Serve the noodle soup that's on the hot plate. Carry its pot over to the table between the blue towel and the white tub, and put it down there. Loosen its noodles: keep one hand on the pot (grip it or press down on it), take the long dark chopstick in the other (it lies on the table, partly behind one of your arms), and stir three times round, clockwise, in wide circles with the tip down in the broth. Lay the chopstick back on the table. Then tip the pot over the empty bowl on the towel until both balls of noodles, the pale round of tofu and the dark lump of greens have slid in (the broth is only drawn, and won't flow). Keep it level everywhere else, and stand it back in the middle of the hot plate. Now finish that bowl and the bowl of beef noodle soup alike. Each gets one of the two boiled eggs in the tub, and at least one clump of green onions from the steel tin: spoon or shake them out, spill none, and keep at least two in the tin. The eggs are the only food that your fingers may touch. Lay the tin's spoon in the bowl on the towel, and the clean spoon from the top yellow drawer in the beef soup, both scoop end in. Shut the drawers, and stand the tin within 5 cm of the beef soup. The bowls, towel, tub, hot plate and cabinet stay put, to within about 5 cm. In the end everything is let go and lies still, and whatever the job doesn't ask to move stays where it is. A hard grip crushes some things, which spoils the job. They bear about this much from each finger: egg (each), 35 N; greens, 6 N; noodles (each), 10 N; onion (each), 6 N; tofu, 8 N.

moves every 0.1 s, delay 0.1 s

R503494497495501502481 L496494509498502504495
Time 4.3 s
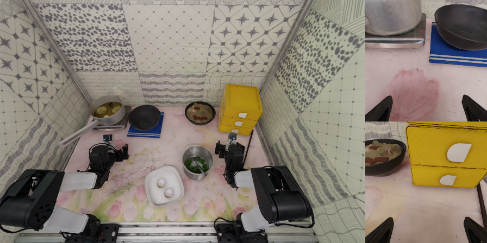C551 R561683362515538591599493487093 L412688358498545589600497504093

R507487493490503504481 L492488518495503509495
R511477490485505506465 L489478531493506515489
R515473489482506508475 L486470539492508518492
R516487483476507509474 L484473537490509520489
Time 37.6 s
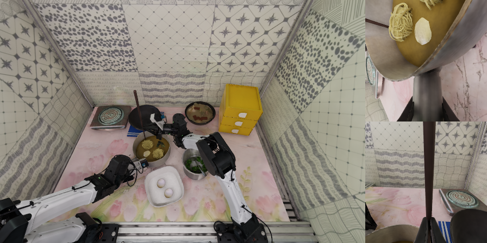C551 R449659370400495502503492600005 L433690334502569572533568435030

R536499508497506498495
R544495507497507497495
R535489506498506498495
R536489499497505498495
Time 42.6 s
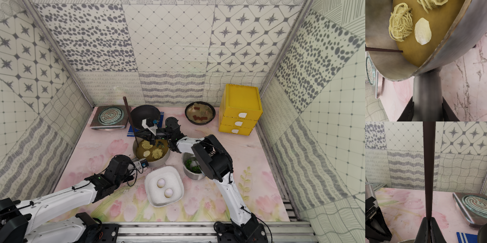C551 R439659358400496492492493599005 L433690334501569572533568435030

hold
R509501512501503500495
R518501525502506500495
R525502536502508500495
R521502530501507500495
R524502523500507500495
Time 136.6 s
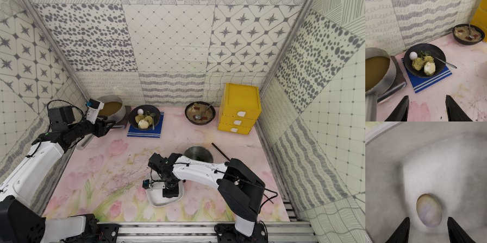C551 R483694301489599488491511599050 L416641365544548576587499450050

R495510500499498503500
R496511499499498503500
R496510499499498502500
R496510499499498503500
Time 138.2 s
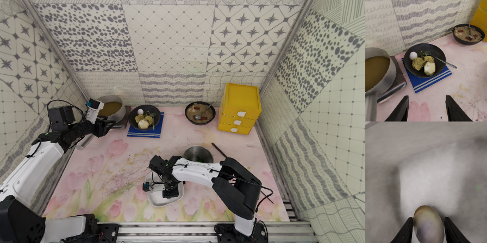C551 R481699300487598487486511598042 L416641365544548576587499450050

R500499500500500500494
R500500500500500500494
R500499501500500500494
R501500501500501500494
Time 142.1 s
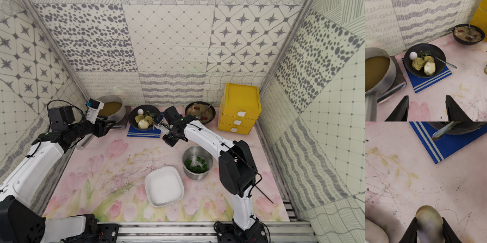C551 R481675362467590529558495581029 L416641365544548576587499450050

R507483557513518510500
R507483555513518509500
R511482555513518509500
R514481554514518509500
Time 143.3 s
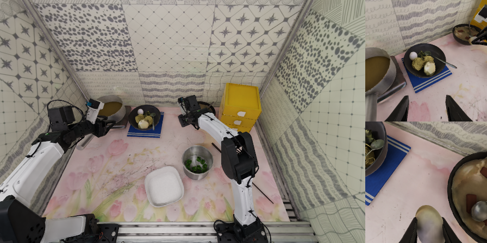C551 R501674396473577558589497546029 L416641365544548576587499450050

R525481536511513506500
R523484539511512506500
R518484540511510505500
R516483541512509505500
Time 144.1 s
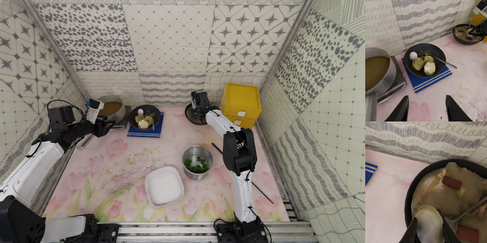C551 R515676412480572566596500529029 L416641365544548576587499450050

R500486524508502502500
R500486522508502502500
R501486520507502502500
R501487519507501501500
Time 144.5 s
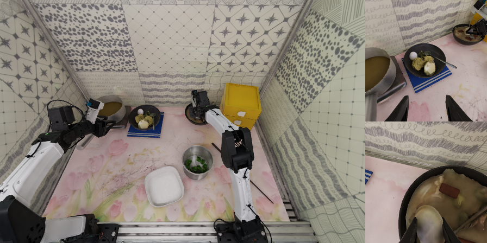C551 R516677416480571568596500528029 L416641365544548576587499450050

R500488519507501501500
R500488516506501501500
R499488513506501501500
R499486512506501501500
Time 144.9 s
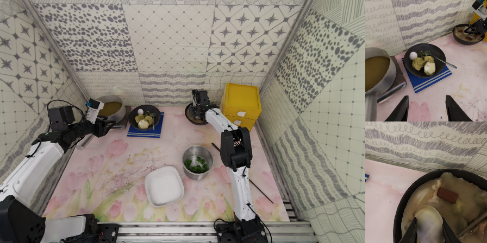C551 R516678419480570568596500528029 L416641365544548576587499450050

R499485510506501501500
R499485510506500501500
R499485510506500501500
R499485510506501501500
R499486510505501501500
R499489508504501501500
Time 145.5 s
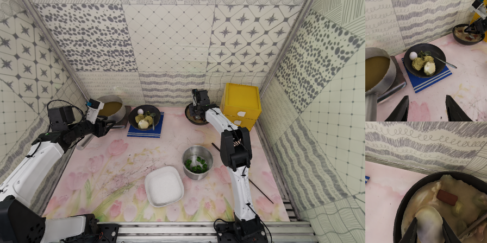C551 R516677420480569569596500528029 L416641365544548576587499450050

R500493506503500500500
R501498502
hold
hold
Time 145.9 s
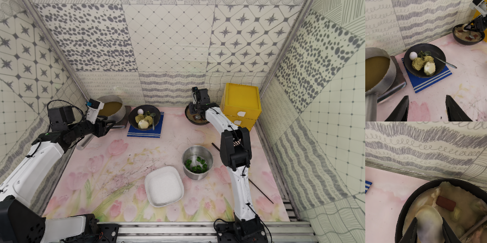C551 R516674422479567571596500528029 L416641365544548576587499450050

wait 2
R500502499
R500502499
R500502499
hold
R500502499
hold
R500506503499504500500
R499511507499508500500
R499516510498510500500
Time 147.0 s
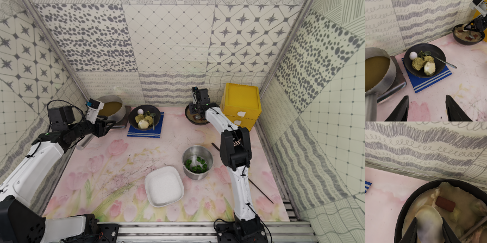C551 R516675422480567572596500527029 L416641365544548576587499450050

R498516511499512500500
R497513508499509500500
R495511504499506500500
R495505501500504501500
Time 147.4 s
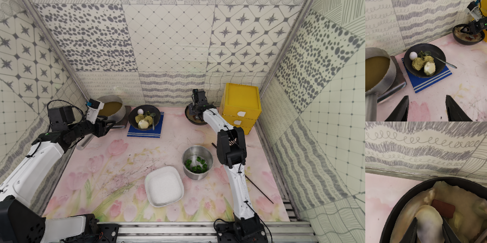C551 R518682426487568572598499518029 L416641365544548576587499450050

R496499500
R496495500501502501514
R495495500501501501511
R495495500501501501506
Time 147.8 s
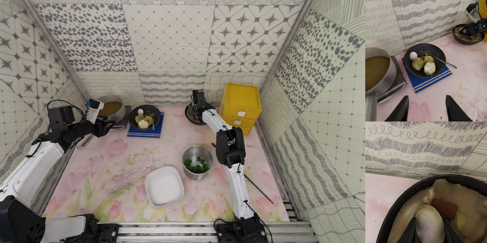C551 R518684426489568572599499516037 L416641365544548576587499450050

R495495499
R495496499
R495496499
R497496500500500500506
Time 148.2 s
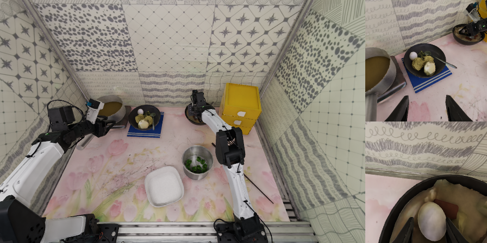C551 R517684426489568573599500515040 L416641365544548576587499450050

R498496500500500500506
R499497500
R501502498
R502504498
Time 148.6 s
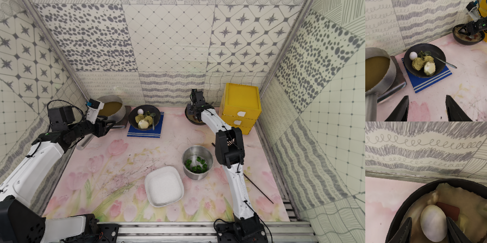C551 R516682427489567574599500515045 L416641365544548576587499450050

R502503498
R502490495
R502477492
R503459481
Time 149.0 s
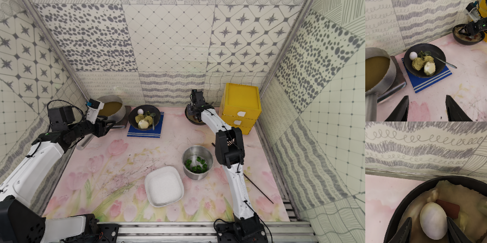C551 R516682426489568572599500515045 L416641365544548576587499450050

R504440471
R495438463501498500500
R486446460500496499500
R479467459496494497500
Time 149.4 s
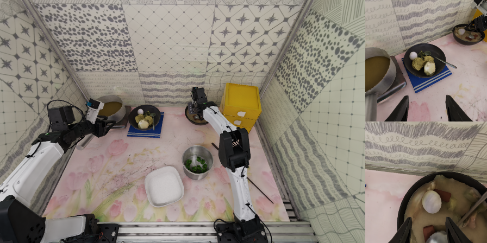C551 R516670418489569571599499516045 L416641365544548576587499450050

R485491467494495497500
R486503466491495495500
R486503464490494494500
R482496459490493494500
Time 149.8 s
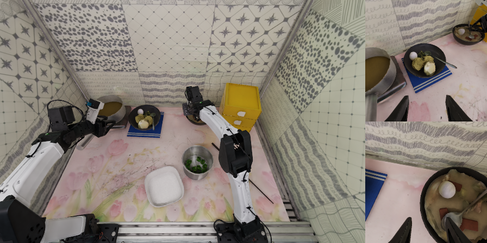C551 R509666410486572568598498522045 L416641365544548576587499450050

R485490466493493495500
R486487462493492495500
R490489460492492494500
R490491454491491494500
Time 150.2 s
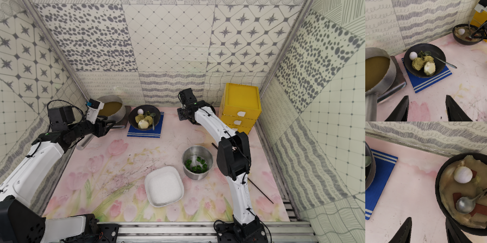C551 R502667399485580558595496530045 L416641365544548576587499450050

R493492461493492495500
R494494458491491494500
R496495456490491494500
R496496449489489493500
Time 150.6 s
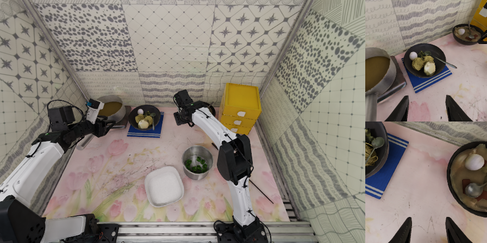C551 R498666388486585551593494537045 L416641365544548576587499450050

R497495456491491495500
R498494455491490495500
R499495454490490495500
R500497447488489494500
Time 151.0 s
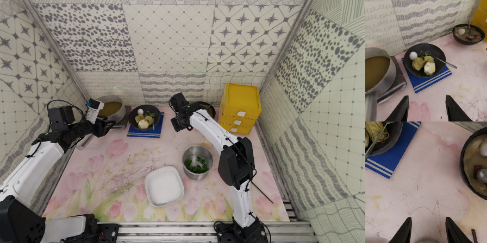C551 R495666376487590542589492545045 L416641365544548576587499450050

R500496456490490495500
R501496454489490495500
R503498452488490495500
R504499445487489494500
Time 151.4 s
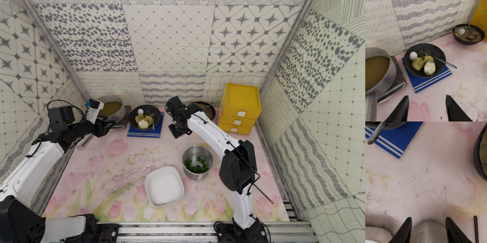C551 R494666365489594533584492553045 L416641365544548576587499450050

R504498453489490495500
R507497453489490495500
R511499452489490495500
R514501445487489494500
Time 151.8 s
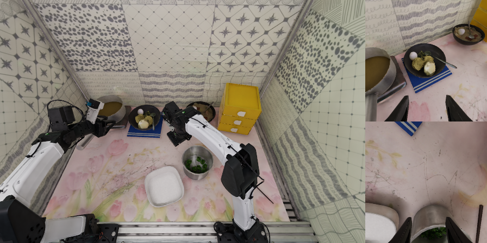C551 R493666354491597524580493560045 L416641365544548576587499450050

R511499454489491496500
R513499455490491496500
R518501456489491496500
R520502453489491495500
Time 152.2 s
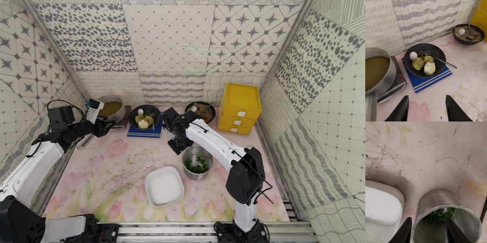C551 R496667341494599514574495567045 L416641365544548576587499450050

R518500457490491496500
R516500462491492497500
R514500467492493497500
R513501471492494498500
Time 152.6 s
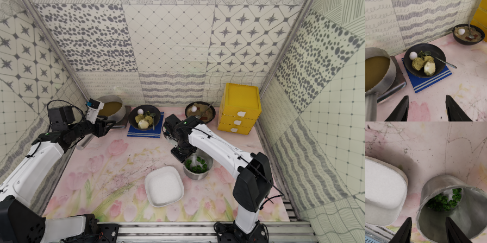C551 R500667331497600507569497572045 L416641365544548576587499450050

R512500474493495498500
R511500477494496498500
R511499478494496498500
R510499478494496499500
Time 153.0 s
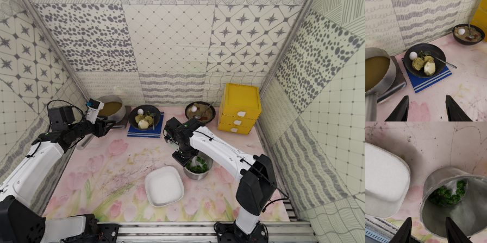C551 R501668327499600504567498574045 L416641365544548576587499450050

R511500478494496499500
R510499479495496499500
R509499482495497499500
R507498485496497499500
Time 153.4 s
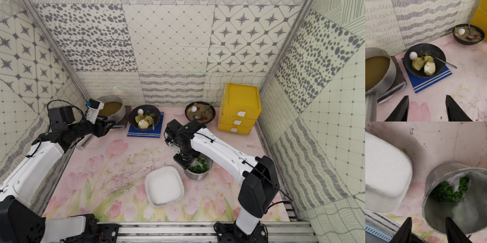C551 R503668324500600502566499575045 L416641365544548576587499450050

R507499486496498499500
R507499487496498499500
R507499487496498499500
R507499487496498499500
R506499489496498500500
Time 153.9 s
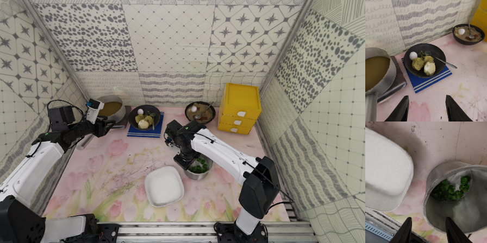C551 R503668323500600501565499576045 L416641365544548576587499450050

R503499493
R501500496
hold
hold
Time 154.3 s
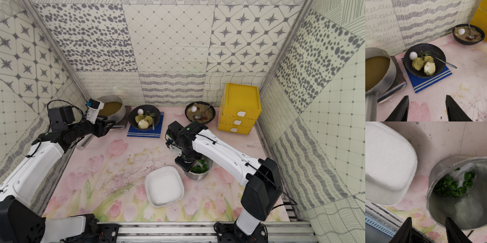C551 R504668320500600498564501577045 L416641365544548576587499450050

hold
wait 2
R501512500501500500491
R502522499501500500491
R501521500501500500494
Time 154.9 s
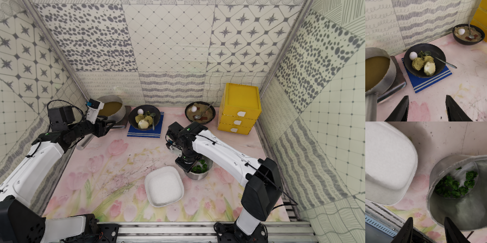C551 R505670319501600496563502577040 L416641365544548576587499450050

R496518505503500502500
R493515509504500503500
R494517508504500502500
R494512507503500502500
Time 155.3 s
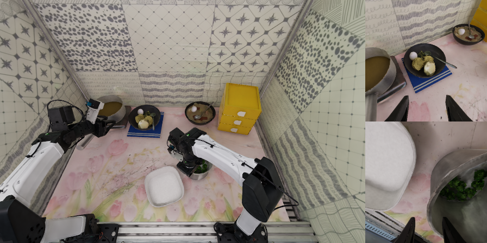C551 R506676318502600495563502577036 L416641365544548576587499450050

R494510507503500502500
R495510507503500502500
R496511506
R496511506
